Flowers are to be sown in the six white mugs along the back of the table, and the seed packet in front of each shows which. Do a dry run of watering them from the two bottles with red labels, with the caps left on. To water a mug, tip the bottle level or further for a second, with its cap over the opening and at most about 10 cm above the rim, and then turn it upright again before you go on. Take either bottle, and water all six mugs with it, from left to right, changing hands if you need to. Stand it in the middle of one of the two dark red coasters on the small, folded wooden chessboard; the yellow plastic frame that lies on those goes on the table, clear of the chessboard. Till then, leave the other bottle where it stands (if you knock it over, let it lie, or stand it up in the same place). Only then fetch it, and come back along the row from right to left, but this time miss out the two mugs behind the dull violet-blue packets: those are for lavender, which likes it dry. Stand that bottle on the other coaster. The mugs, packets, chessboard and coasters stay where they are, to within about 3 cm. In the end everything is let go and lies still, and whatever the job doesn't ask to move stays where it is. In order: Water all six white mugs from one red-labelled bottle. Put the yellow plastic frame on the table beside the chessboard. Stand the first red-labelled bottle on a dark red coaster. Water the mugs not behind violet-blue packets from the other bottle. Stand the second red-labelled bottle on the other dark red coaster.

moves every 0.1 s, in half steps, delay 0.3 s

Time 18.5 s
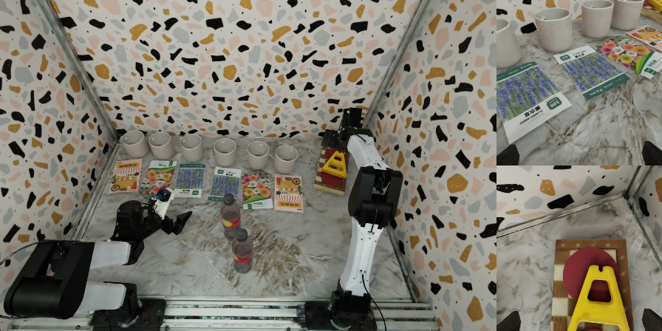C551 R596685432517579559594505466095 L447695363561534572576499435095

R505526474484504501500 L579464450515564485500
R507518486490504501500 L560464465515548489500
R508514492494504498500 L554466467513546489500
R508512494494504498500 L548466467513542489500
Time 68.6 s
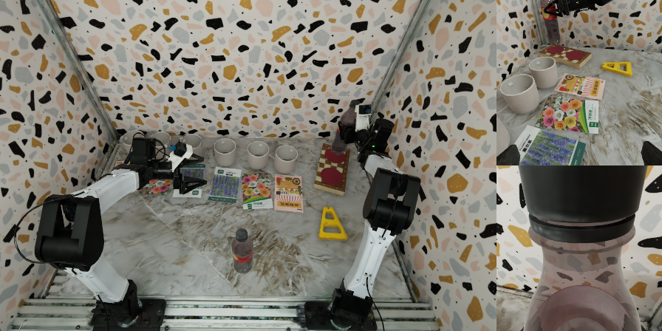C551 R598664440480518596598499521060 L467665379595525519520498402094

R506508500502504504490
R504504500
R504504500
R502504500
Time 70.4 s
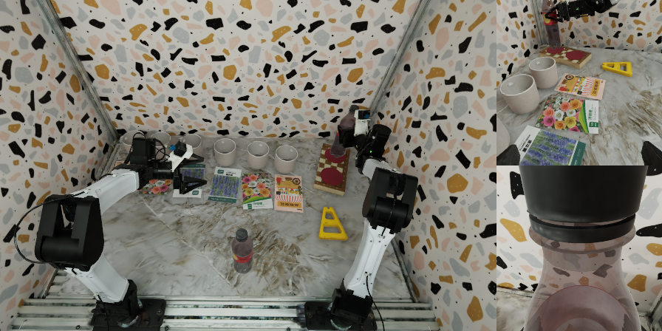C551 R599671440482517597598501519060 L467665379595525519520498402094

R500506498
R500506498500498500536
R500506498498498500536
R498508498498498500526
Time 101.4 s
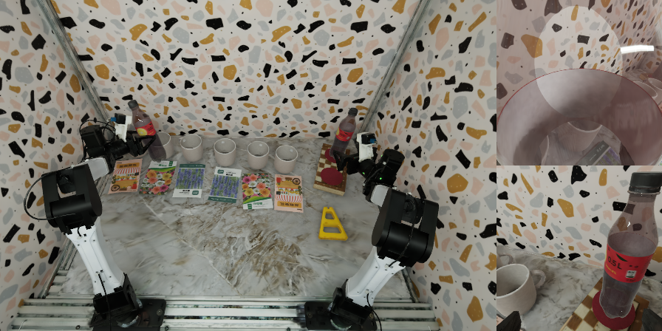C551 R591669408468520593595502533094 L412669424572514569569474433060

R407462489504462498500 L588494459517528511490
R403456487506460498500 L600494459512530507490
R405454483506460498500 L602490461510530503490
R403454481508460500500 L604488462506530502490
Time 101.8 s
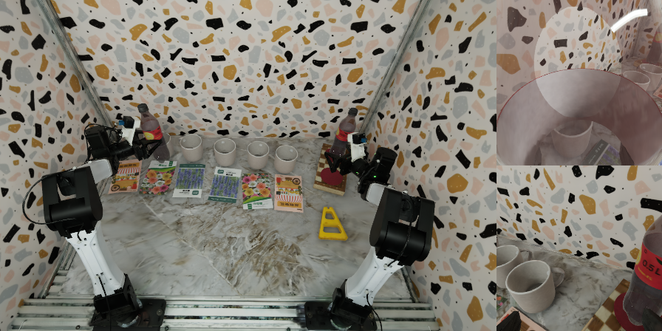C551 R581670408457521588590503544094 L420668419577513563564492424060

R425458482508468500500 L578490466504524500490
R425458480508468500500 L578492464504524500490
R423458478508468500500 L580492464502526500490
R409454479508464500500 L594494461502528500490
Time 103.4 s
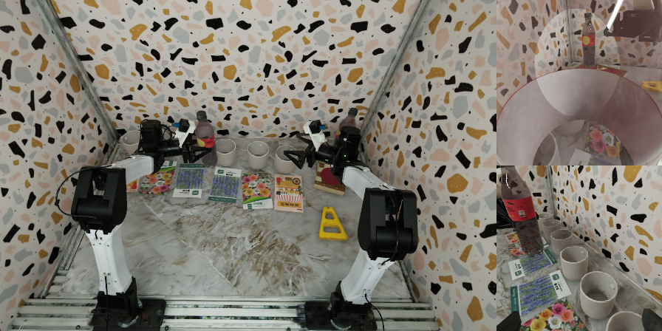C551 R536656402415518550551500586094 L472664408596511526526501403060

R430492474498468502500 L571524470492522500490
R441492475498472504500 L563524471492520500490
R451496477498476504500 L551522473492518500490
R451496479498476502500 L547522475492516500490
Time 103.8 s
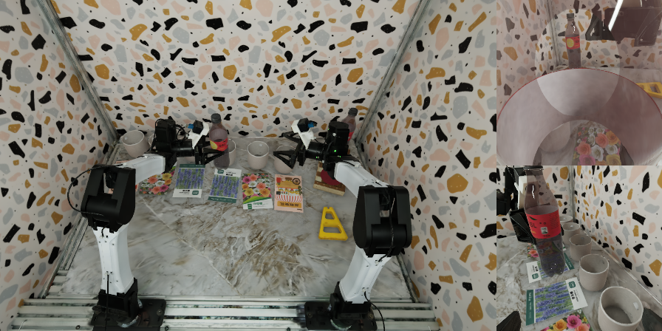C551 R525655400409517538539500592094 L483665405598511517517501401060

R455494480498478502500 L545522476492516500490
R461494480498480502500 L539522476492514500490
R467496480498484502500 L533522480492514500490
R471500482498484502500 L527522481490512501490
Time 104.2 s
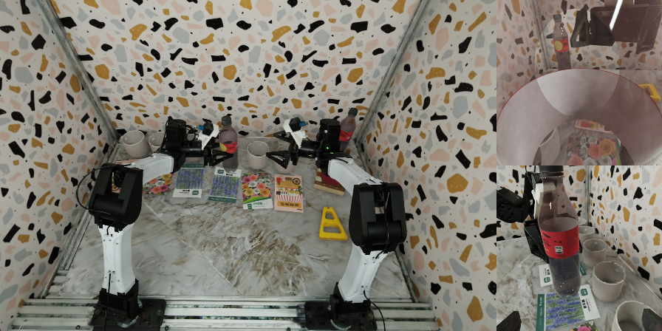C551 R520654399406517531532500595094 L489665404599511513513501401060

R471498484498486502500 L527522483492512500490
R473498485498486502500 L527522479490512501490
R471496486498486502500 L529522478490512501490
R477498487498486502500 L523520481490512501490
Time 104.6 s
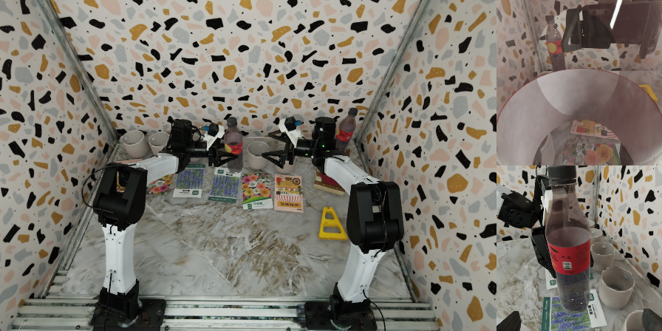C551 R516654398405516526527500596094 L493666403599511510509502400060

R481500487498488502500 L517520483490510501490
R487500487498490502500 L511520485490508501490
R487500489498492502500 L509522485490508501490
R487500489498492502500 L509522485490508501490
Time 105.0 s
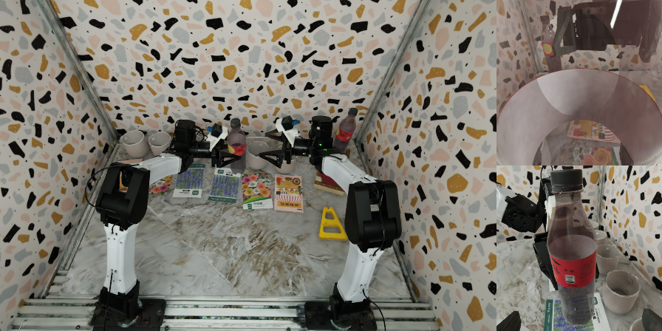C551 R514653397404516524524500597094 L496666402599511508507502400060

R487500489498492502500 L509520485490508501490
R489500491498492502500 L509518485490506503490
R494502494 L505512490494504502490
L502506494
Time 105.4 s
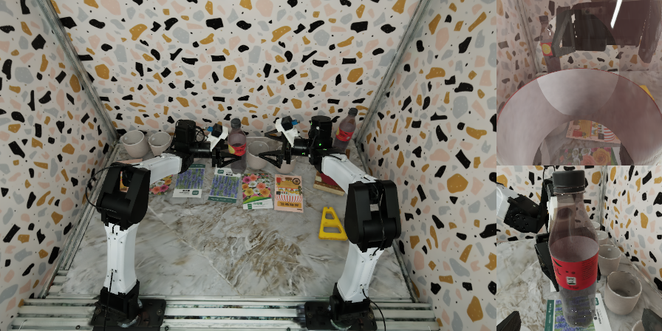C551 R513653397404516522523501597094 L496667402599511506506501400060

L500502498
hold
hold
hold
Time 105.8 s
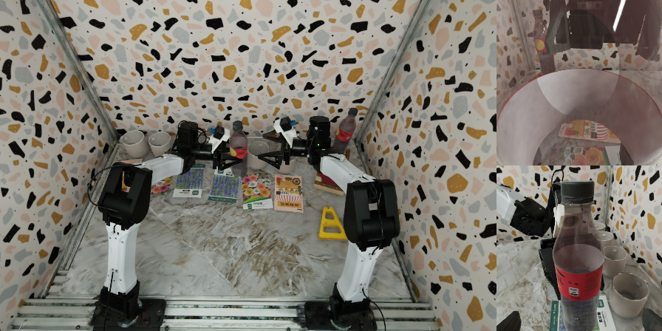C551 R512653396403515520520502598094 L497668400599512504504497400060

hold
hold
hold
hold
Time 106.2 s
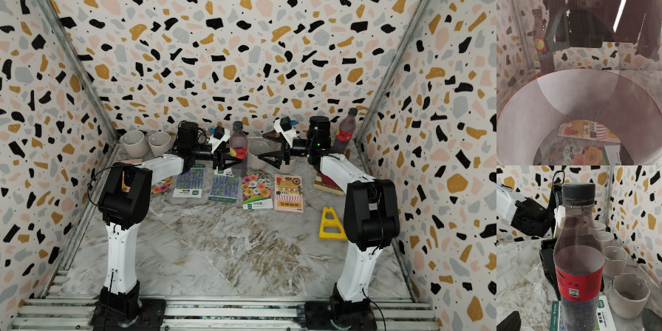C551 R512653396403515520520502598094 L497669400599512504504497400060

hold
R472504505
R443508511
R425512516
R445508517
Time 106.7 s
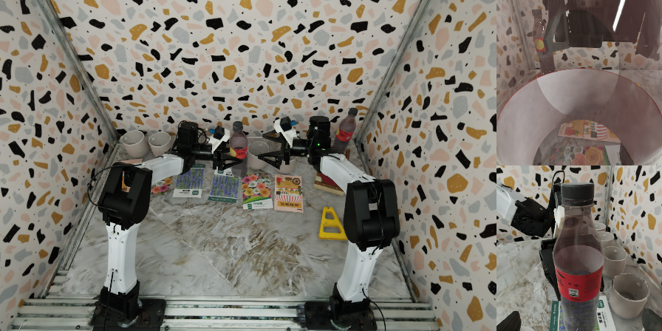C551 R512653396403515519520501598094 L497669400599512504504498400060

R461504522502508500500
R471498526502510500500
R469498528502510500500
R469500522502508500500
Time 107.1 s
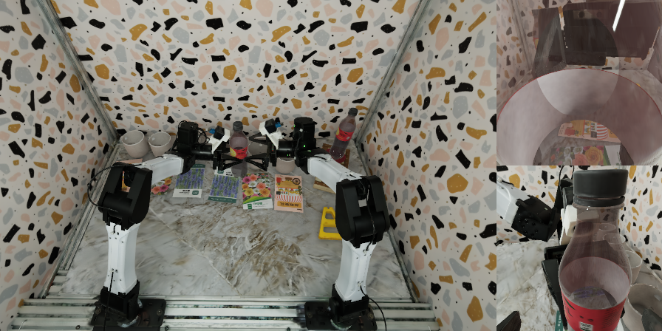C551 R500656395402516515515503599094 L497669400599512504504498400060

R473502517502508500500
R481500517502508500500
R485498519502508500500
R485498519502508500500
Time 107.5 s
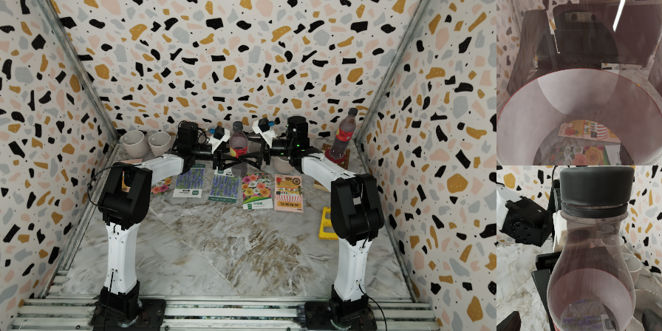C551 R495657397403516516516502599094 L497669400599512504504498400060

R483498517502508500500
R483500515500508502500
R489500515500508502500
R497498514502508502500
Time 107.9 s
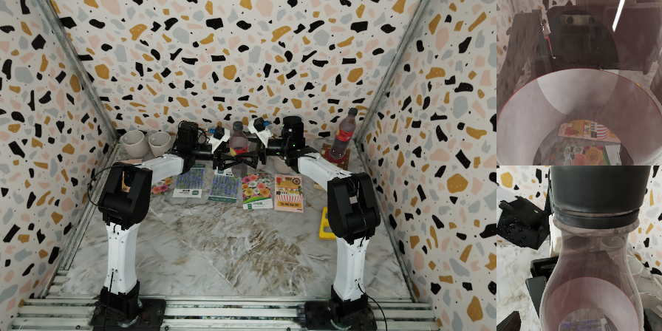C551 R493657398403516517517502599094 L497669400599512504504498400061

R501496514502508500500
R503496514502506500500
R503496512502506500500
R503498512502506500500
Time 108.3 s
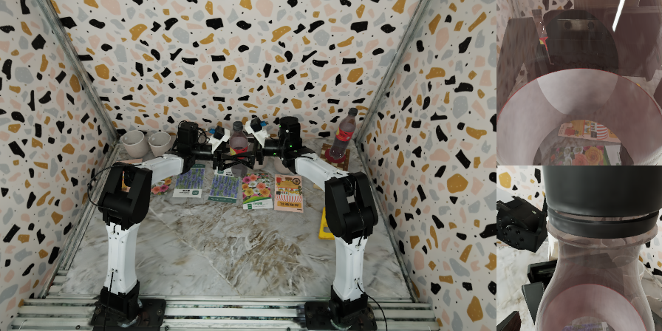C551 R491657398403516517518502598094 L497669400599512504504498400061

R503502510
R502500508
R502500504
hold
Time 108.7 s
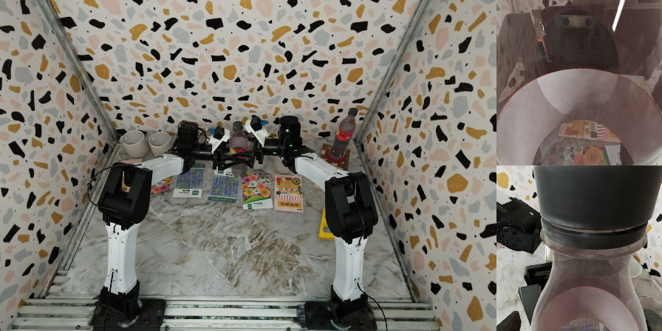C551 R491657399403516519519501598094 L497669400599512504504498400061

hold
hold
hold
R500502500498500500460
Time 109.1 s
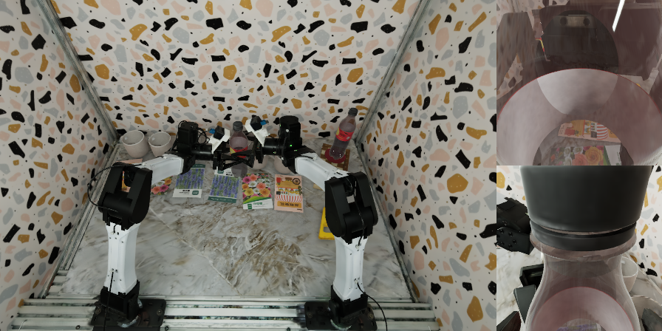C551 R491657400403516520520501598094 L497669400599512504504498400061

R502502500498500500460
R500502500498500500463
R500502500498500500477
R500502498498500500478
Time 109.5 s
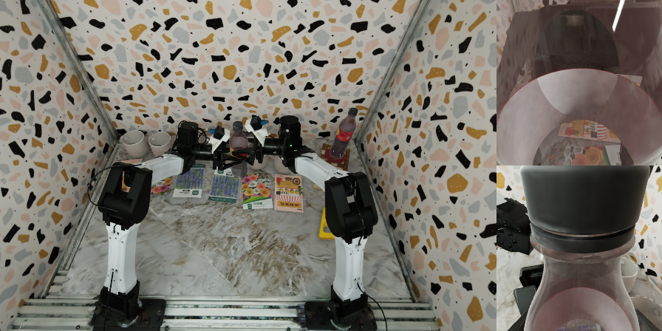C551 R491657400403516520520501598061 L497669400599512504504498400061

R500502500500500500479
hold
L500500498500502498527
L500500498500502498527
L500500498500500500522
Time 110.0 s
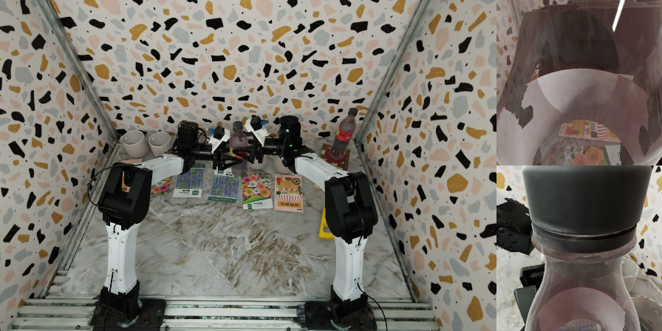C551 R491657400403516520520501598060 L497669400599512504504498400061

L500504498
R502496498 L500506498
R500496498 L498504498
R500496498 L470502496496502500508
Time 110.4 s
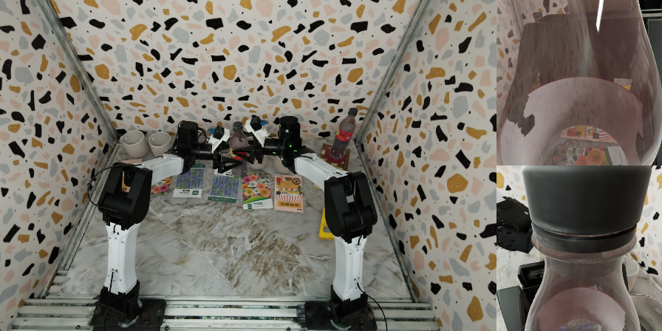C551 R491657400403516520521502598060 L497668400599511504504500400087

R500496498 L440498495496502500508
R502496498 L425496492
R500496498 L411492479496492506500
R500496498 L414486457499488512500
R500492498 L433482447501488512500
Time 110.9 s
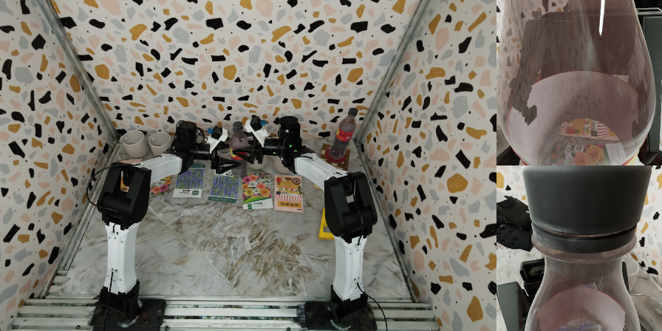C551 R491658400403516520521502598060 L492669401599511504504498400094

R524490501502506500490 L439484445501484516500
R548488503500514500490 L437498443499478522500
R552484503500514500490 L443512449495478522500
R573464508504522502490 L456512470497482516500
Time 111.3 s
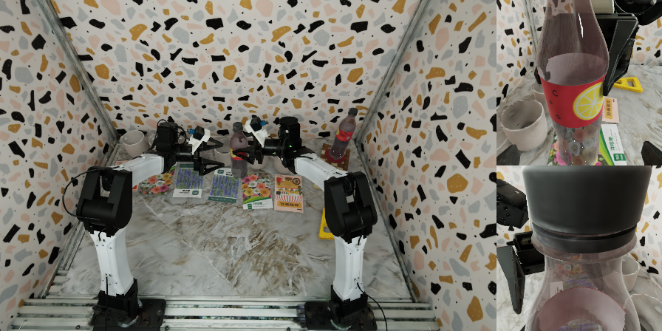C551 R491658400403516520521502598060 L479665396598515511511498401094

R581450510508524502490 L477516487497490510500
R589450507508526502490 L490522495494494508500
R593452509506528502490 L492522494494496506500
R595460507504530502490 L494518494496498504500
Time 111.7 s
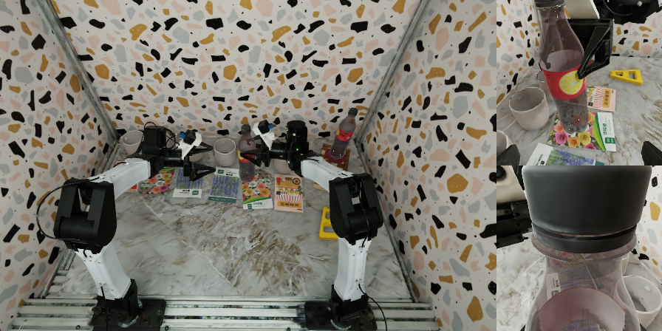C551 R501661401406519528530505595060 L473663390596522519519500402094

R592466505502530500490 L494516494
R592466505504530500490 L494512494
R592466505504530502490 L496508496
R592468505502530502490
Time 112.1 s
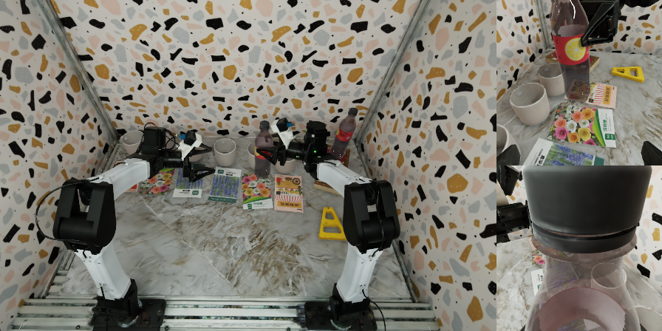C551 R516658402411519542544504590060 L473665389595524519520499402094

R593472507502530502490
R593472507504530502490 L500496500
R591474507504530502490 L500496500
R591476507504530500490 L500496500
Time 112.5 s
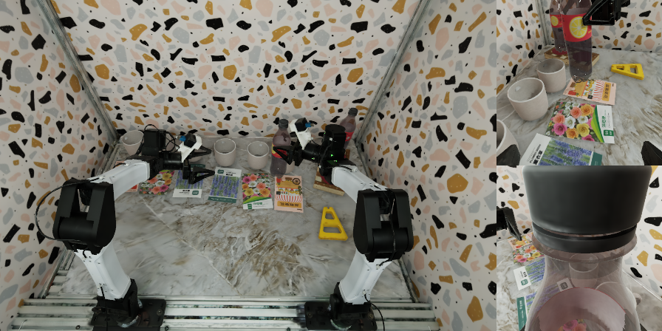C551 R531656403419519556557504582060 L472666389595525519520498402094

R591476511506530500490 L500496500
R593478511506530500490 L500496500
R593482511506532502490 L500496500
R593484513506532502490 L500496500
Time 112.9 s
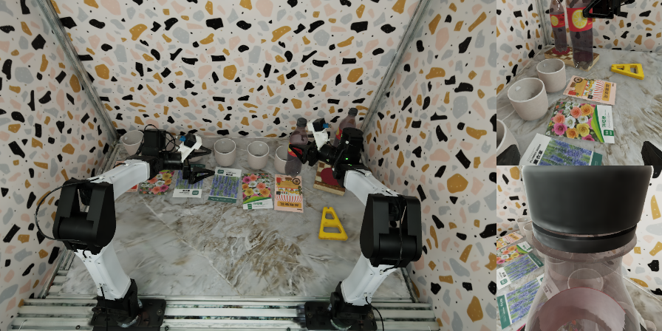C551 R546656405429520567569504572060 L472666389595525519520498402094

R591482513508532500490
R593480513508532500490
R595482515510532499490
R595486515508532500490
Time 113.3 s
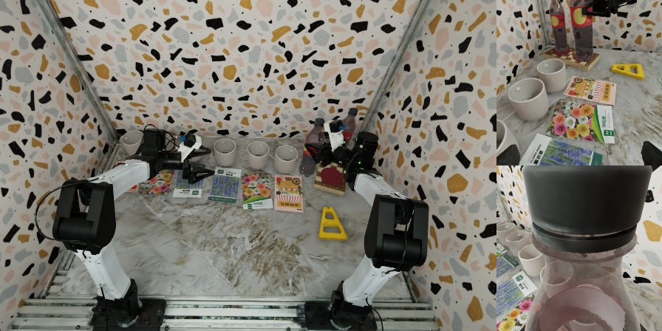C551 R561658407441520578580504560060 L472666389595525519520498402094

R595490515508532500490
R591496515506530500490
R583502516504528500490
R567508516502524502490
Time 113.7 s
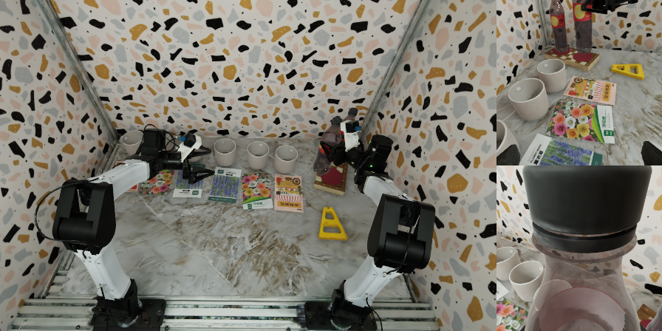C551 R576657409454518587589502546060 L472666389595525519520498402094

R545522514500516502490
R529528510502510502490
R518532507502506502490
R516532505
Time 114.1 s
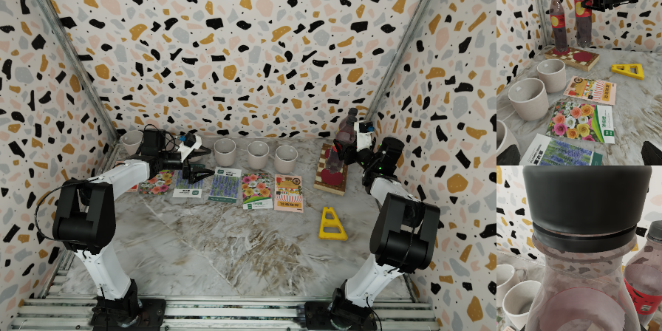C551 R586658410465517592593501536060 L472666389595525519520498402094

R514522505
R512516505504506500490
R512514505504506500490
R512516505
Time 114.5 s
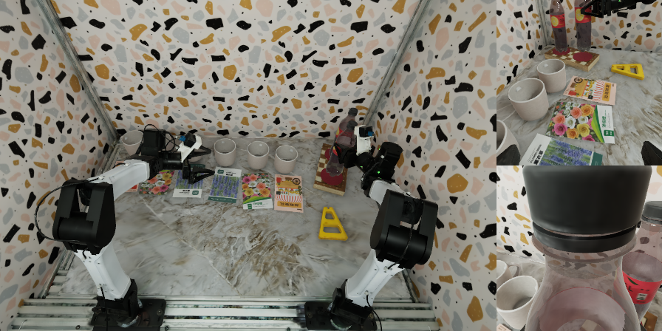C551 R587663410466517592594502534060 L472666389595525519520498402094

R512518505
R510514505
R510508503
R510504503
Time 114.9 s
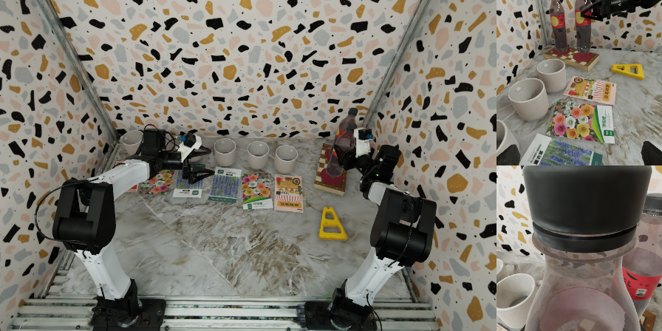C551 R588665411466516593594501534060 L472666389595525519520498402094

R510502503
R510504503
R510504503
R508504504
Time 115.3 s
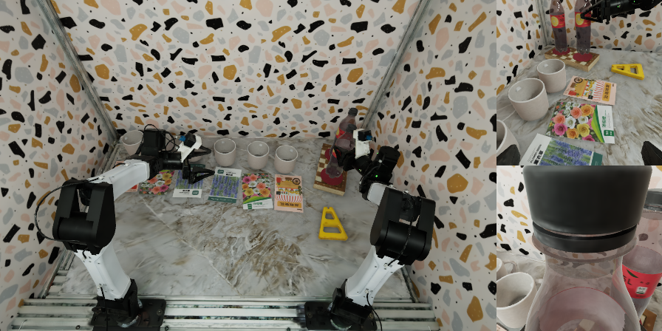C551 R588666411467516593594500534060 L472666389595525519520498402094

R504502502
hold
hold
hold
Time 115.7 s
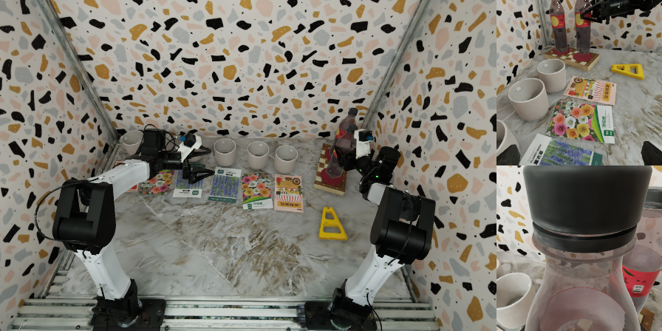C551 R589666411468516593595501533060 L472666389595525519520498402094

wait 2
R500512500
R500522500
R500530500
R500532500
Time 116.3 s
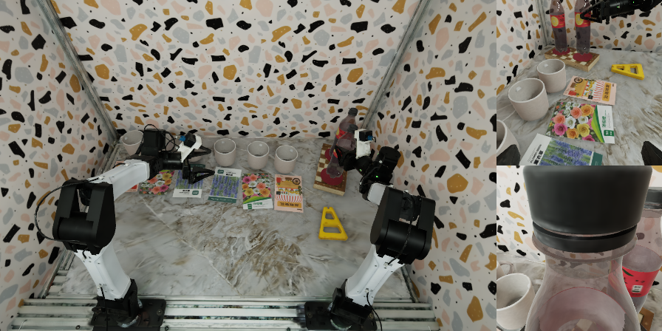C551 R589666411468515593595501532060 L472666389595525519520498402094

R500520500
R500510500
R500506500
R500506500
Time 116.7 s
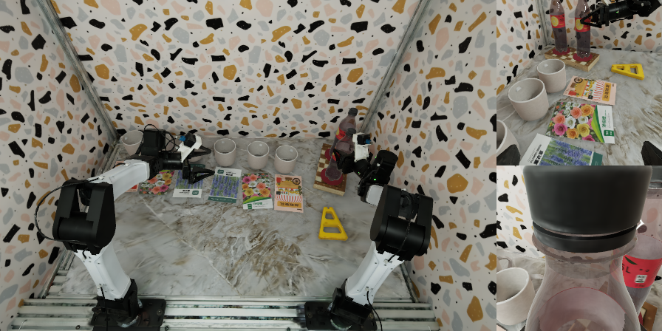C551 R589671411468516593595501532060 L472666389595525519520498402094

R500506498498500500536
R500506498498500500536
R500506498498500500526
R498508498
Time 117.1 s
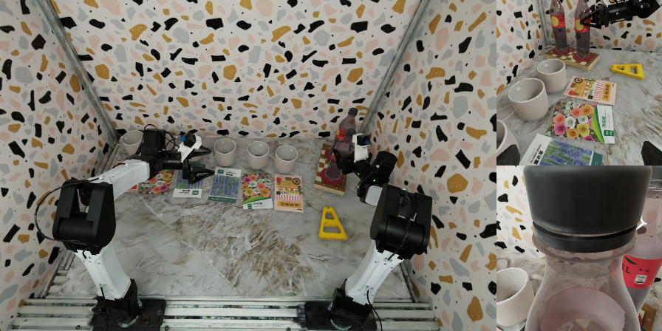C551 R589671411468515594595500532069 L472666389595525519520498402094

R498510498
R498510498
R507500476
R515492451
R522476431
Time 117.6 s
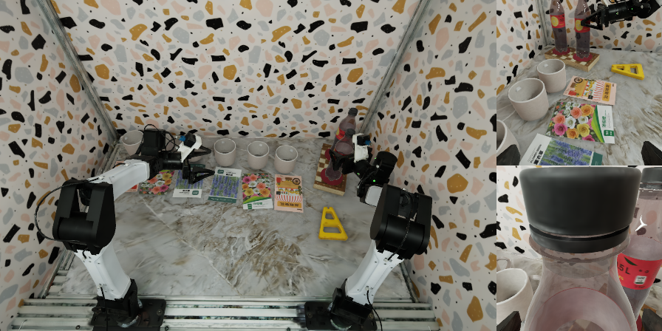C551 R589671411468515594595500532094 L472666389595525519520498402094

R520450429
R509438437508494496500
R496456458506490498500
R497460448500490498500
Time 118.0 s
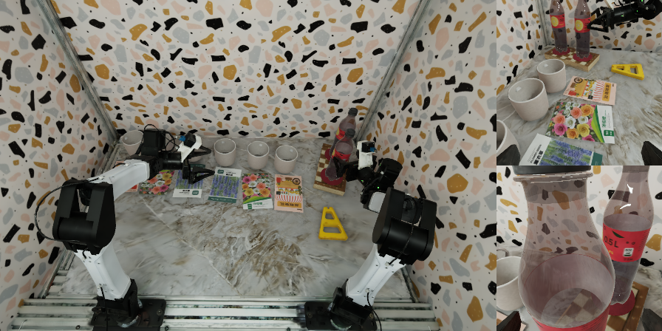C551 R594672403472518594596503528094 L472666389595525519520498402094

R504456432498490500500
R501458440500492500500
R492464462502492498500
R481488485498490500500
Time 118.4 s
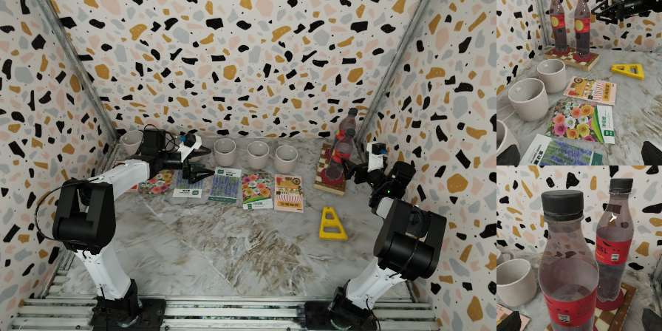C551 R597666395472516594596502528094 L472666389595525519520498402094

R480504493496490500500
R482500495498492500500
R484496495500492500500
R486496495
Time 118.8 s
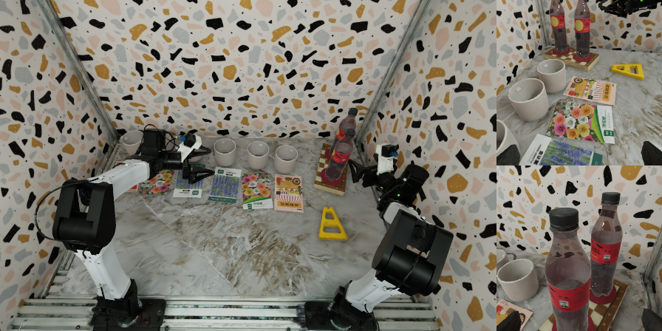C551 R599662391472515595596501528094 L472666389595525519520498402094

R488494497
R492492498
R494492498
R498494500
